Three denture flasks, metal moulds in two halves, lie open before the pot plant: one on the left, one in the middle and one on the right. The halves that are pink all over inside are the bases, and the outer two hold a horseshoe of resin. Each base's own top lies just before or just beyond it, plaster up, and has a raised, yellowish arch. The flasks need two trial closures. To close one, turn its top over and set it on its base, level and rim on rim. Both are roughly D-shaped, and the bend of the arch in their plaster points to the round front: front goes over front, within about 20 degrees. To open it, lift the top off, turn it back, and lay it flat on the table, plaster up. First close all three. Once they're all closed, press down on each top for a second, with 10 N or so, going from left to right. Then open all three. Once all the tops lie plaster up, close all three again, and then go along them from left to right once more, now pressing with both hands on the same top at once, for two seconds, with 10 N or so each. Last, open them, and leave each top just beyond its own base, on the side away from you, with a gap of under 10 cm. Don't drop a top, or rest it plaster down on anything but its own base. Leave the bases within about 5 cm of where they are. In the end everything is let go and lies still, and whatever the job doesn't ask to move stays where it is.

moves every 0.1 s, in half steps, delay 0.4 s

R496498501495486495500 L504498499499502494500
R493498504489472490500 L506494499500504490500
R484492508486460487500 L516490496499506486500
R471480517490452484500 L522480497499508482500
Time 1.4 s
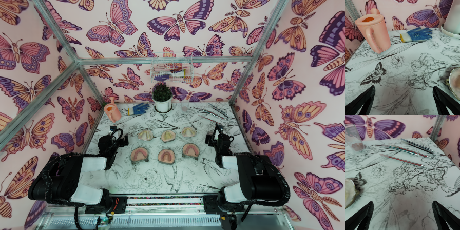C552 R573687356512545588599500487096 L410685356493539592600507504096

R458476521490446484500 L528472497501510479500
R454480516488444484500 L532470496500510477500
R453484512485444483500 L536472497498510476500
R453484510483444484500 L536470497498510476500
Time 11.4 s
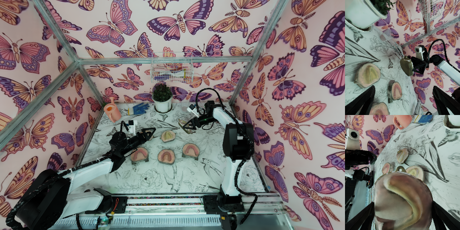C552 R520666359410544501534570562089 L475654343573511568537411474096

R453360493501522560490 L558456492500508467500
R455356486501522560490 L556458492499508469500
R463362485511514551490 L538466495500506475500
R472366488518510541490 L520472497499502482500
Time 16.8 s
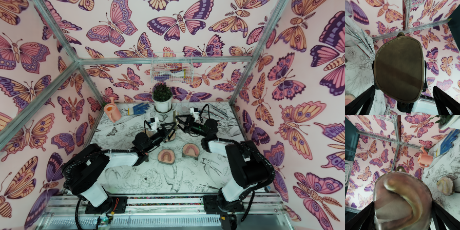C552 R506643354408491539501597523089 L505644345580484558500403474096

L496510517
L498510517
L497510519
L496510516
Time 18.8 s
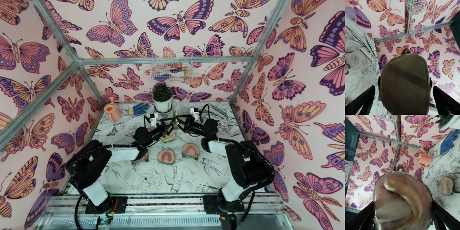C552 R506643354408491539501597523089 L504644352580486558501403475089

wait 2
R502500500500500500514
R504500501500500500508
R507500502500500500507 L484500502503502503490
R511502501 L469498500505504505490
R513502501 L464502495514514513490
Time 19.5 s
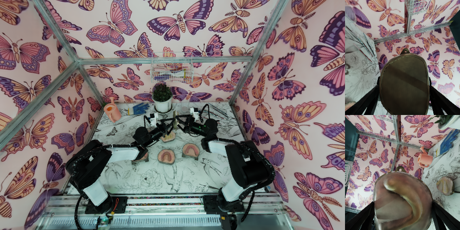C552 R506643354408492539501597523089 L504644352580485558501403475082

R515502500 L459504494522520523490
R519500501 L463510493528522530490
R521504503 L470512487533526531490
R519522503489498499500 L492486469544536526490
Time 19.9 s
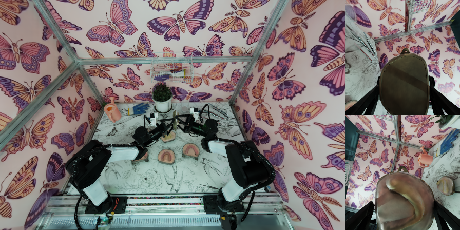C552 R506643353408492539501597523096 L503645351582486555502403474082

R517538504483496496500 L506472459551544522490
R520542505481496497500 L515468459553546522490
R522544505481496497500 L516464465557544521490
R522542507481496497500 L518464473557542521490
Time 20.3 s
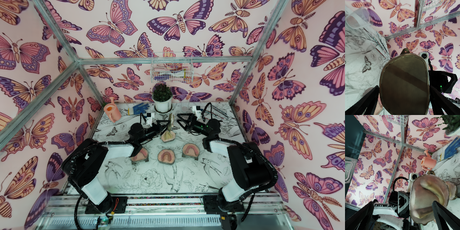C552 R508638353409487540499595531096 L495654354586500551516405473082

R523544509478496495500 L518472475557542521490
R524542513478496495500 L522480474553544522490
R525540516476496496500 L524486473551544522490
R525534518478496495500 L524494473549544523490
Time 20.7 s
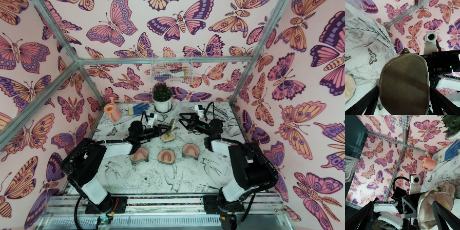C552 R511637354409485539499594533096 L497659350593508535524413458082

R524530523479496497500 L524500473547544523490
R523528525479496497500 L526504471545546524490
R523528527477496498500 L528504470545546522490
R522532530475496498500 L531504466542548520490
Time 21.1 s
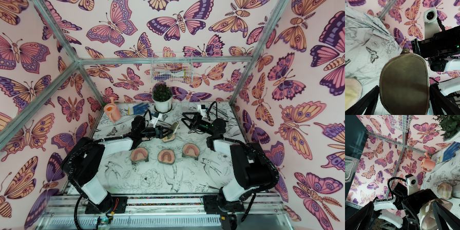C552 R516637355409486540500595533096 L499662347596519519527427437082

R522534532474496496500 L530504464540548521490
R521538534472494497500 L528504464538548521490
R521542536470494497500 L527504468538546521490
R519546536468496498500 L526506471538544521490
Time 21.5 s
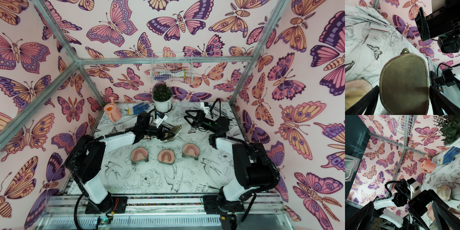C552 R519633356409485539499594535096 L501667346594532510528441424082

R519550534467496498500 L526508473536542520490
R517550533467496498500 L524508473534540520490
R517550535468496498500 L525506475534540520490
R515552535468496498500 L526502479534540520490
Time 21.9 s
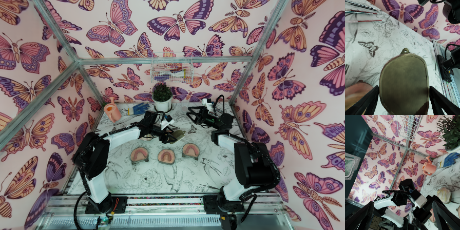C552 R522629359409484539500593537096 L505672343589546497520457412082

R515554533468496498500 L524498482532538519490
R512558530467498500500 L518492483524530513490
R511558528467498500500 L516490483519528512490
R509556529469498500500 L515488486517526510490
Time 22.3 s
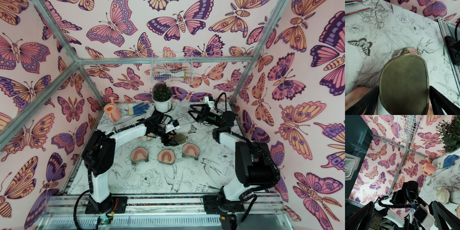C552 R524627361409485538500593537096 L508677340579561491509473404082

R510554531469498500500 L520486489519526510490
R512552530469498500500 L521486486519528510490
R512554532469498500500 L519486485520528514490
R514554532469498500500 L517484487517526510490
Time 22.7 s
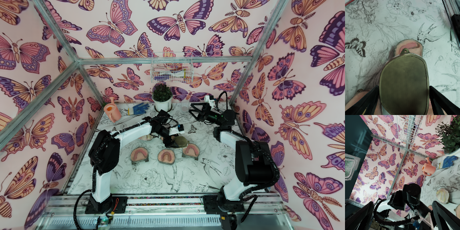C552 R525627362409485538500593536096 L510681339569572489499486401082

R512556532469498500500 L512482489515522509490
R509556529469498500500 L508480490509516502490
R508558525469498500500 L509478494503510497490
R506558525469498500500 L513476493500508494490
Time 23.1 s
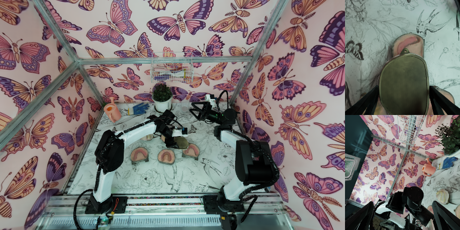C552 R526626363409485538500593537096 L511682338559580489488495401082

R506558525469498500500 L515474494500506492490
R506558525469498500500 L517472494500506490490
R505552521473498499500 L519470493499506488490
R503536512479498499500 L519472493497504488490
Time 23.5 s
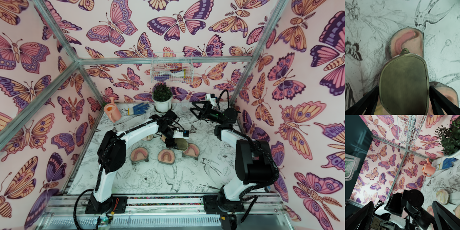C552 R527625364409485538500593536096 L511683338554584490483499402082

R501518506488498501500 L516478492498504490490
R500506502 L512484489496504493490
L506490490497502495490
L503494495
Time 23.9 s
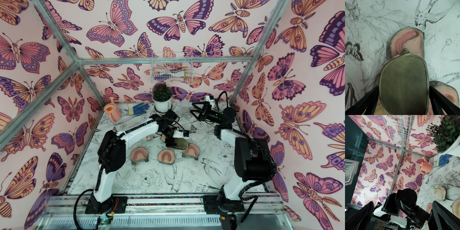C552 R528631366409489539500596527096 L511682338554584490482500402082

L500494500
L498496500
L499496502
L499498502
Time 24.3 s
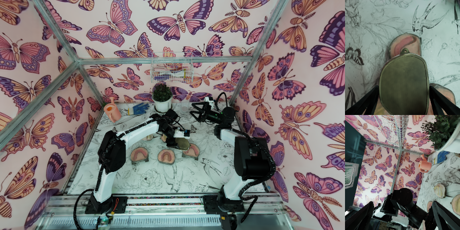C552 R528633367408491539500597523096 L513681337556582488480499402082

hold
hold
hold
hold
hold
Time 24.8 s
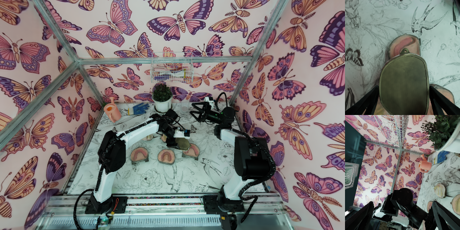C552 R528633367408491539500597523096 L513681337557582487480499402082

hold
hold
hold
hold
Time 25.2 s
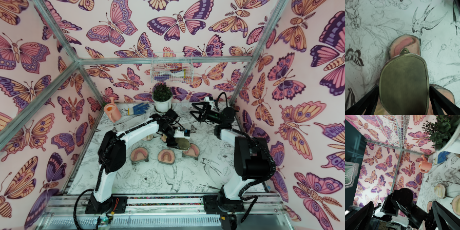C552 R528633366408490539500597523096 L513680337557581488480499402082

hold
L498496499
L498496500
L498496500
L500494500
L500494500
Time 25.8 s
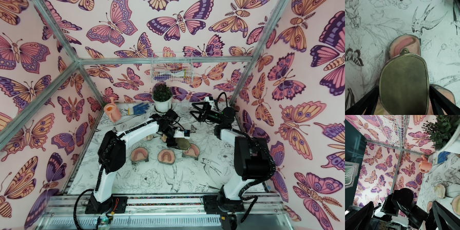C552 R528633366408490539500597524096 L513681337557581488480499402082

L500496500
hold
hold
hold
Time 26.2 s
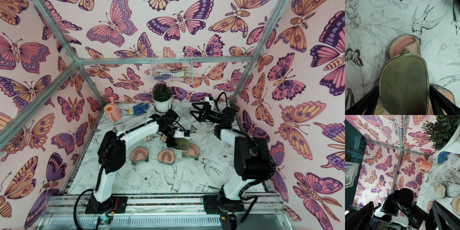C552 R528633366408490539500597524096 L513681337557581488480499402082

L521508495
L543514489
L559518487
L571526488
L569536497
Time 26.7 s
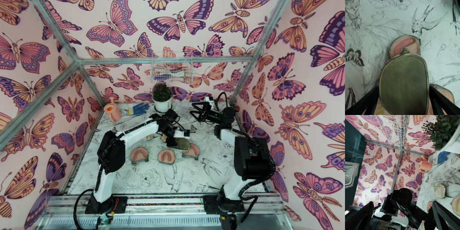C552 R528633366408490539500597524096 L513680337557581488480500402082

L561552503499496504490
L547558507500494506490
L540554511500494506490
L530550513501496506490
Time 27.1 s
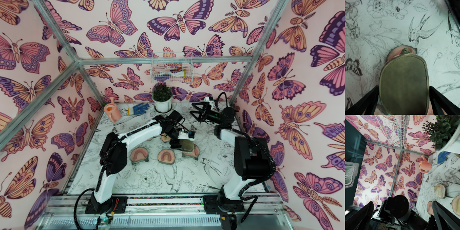C552 R528633366408490539500597524096 L521678333559580487478501402082

L522548515
L514550515
L510552514
L509558512
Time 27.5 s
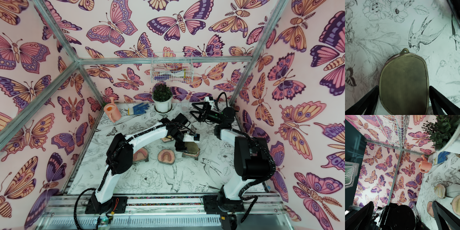C552 R528633366408490539500597524096 L527682331558580486479499402082

L506564509500498506490
L503572505498498509490
L501572504498498509490
L501564504498498509490
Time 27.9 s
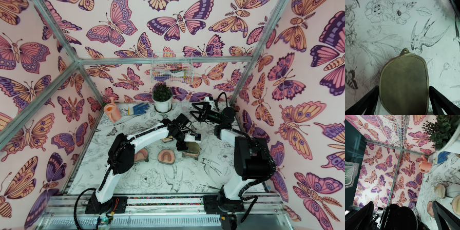C552 R528633366408490539500597524096 L529683332559580488479501402082

L501556506498498507490
L503552505500498506490
L503550505500498506490
L501552504498498509490
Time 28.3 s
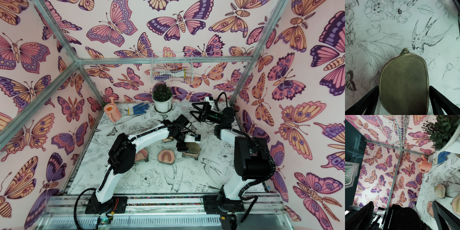C552 R528633366408490539500597524096 L529685332559580488479501402082

L501544504498498509490
L500530502500500506490
L500514500
L500512500
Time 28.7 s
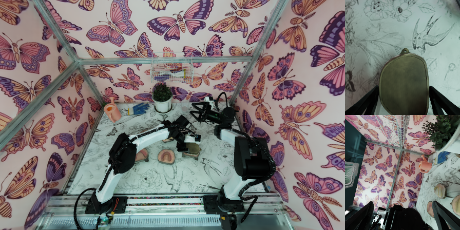C552 R528633367408490539500597524096 L529687333559580488479501402082

L500508500
L500506500
L500504500
hold
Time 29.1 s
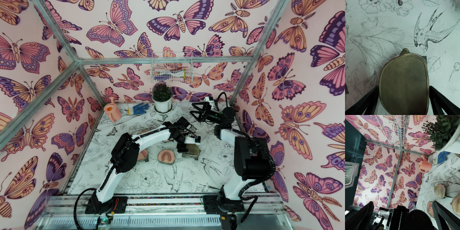C552 R528633367408490539500597524096 L529691333558581488480500402082

hold
hold
hold
hold
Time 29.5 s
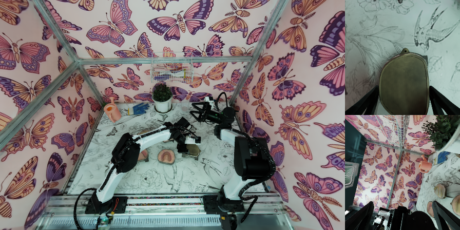C552 R528633367408490539500597524096 L529692333557581488480500402082

L498496500500500500514
L498496500498500500514
L498492500500500500512
L495494497
L490484494
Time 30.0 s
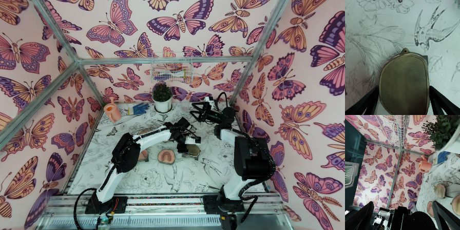C552 R528633367408490539500597524096 L529692333557582488480500402083

L492468494
L477444506496492507500
L461428518497484513500
L433440529496478517500
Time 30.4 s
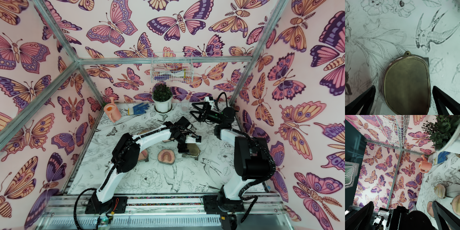C552 R528633367408490539500597523096 L530691334558581489480502402094

L410454537495474522500
L400468537493474522500
L397470542497474521500
L401466539501476518500
